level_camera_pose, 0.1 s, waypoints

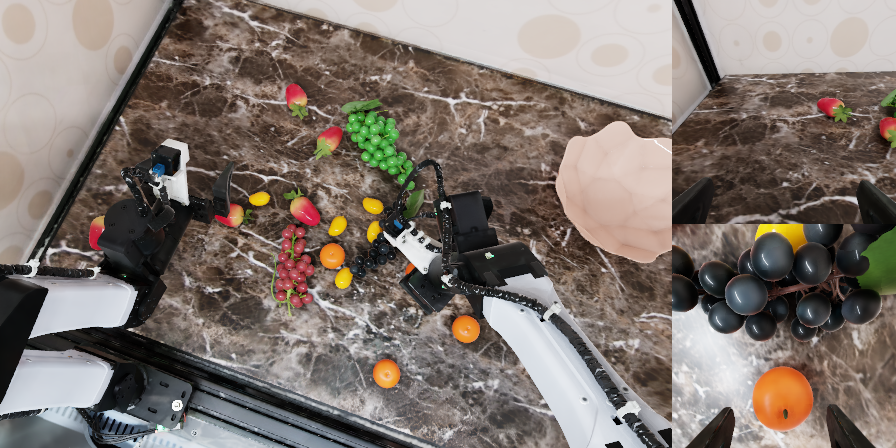R 147 709 123, -17 97 15, 70 1 72, 63. L -219 641 295, 25 23 94, 96 7 -27, 94. Camera 748, 0 96 28, 100 0 0
R537677281483597515570501572063 L445660324525523594596507473094

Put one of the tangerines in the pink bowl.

R536683282483597518570499572062
